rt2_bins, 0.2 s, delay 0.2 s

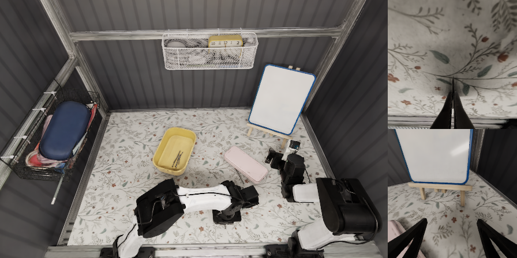R 388 -343 90, 92 -19 -35, -25 -96 -13, 90. L 128 -66 13, -1 0 -100, 1 -100 0, 2. Camera -102 39 890, 62 1 -78, -1 -100 -2

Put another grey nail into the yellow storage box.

0 128 128 128 128 128 128 0 133 135 156 130 128 119 255
